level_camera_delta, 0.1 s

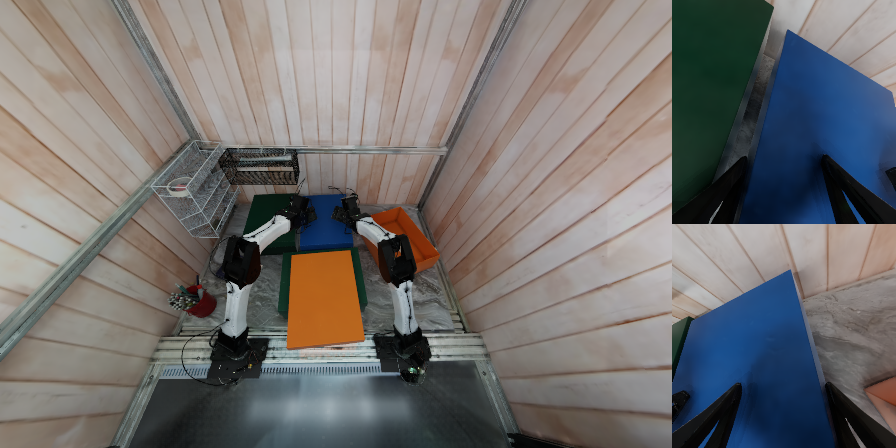R 36 751 687, -22 64 74, 92 39 -7, 87. L -147 754 672, 10 72 69, 90 -36 25, 74. Camera 874, 0 77 64, 100 0 0

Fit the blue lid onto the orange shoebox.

R474463492502492505501 L527453496503509492499
